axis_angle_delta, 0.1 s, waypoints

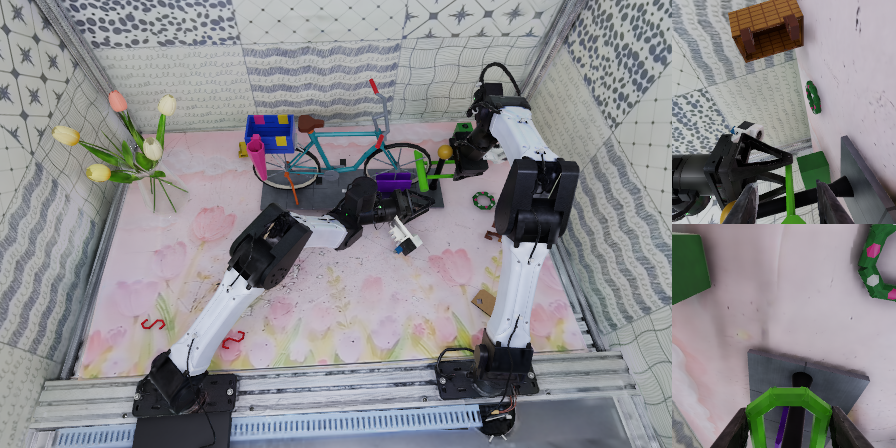R 498 -332 85, 21 15 -97, -97 -6 -22, 48. L 396 -240 71, 16 -98 -9, 22 13 -97, 35. Camera -117 2 858, 51 -2 -86, -5 -100 -1

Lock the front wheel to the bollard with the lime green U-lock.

right position: 0.1 -0.2 -0.1; rotation: 0.99 0.13 -0.10 0.9; gripper: 0.4
left position: 0.4 0.5 0.5; rotation: 0.20 0.36 0.91 1.5; gripper: 3.6
